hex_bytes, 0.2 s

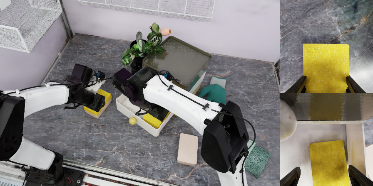R 67 638 400, 35 86 36, 77 -4 -64, 80. L -178 721 476, 22 88 42, 87 1 -49, 56. Camera 765, 1 81 58, 100 -1 0

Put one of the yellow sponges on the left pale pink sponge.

8068017FB7FC80980316580080080080080080015B
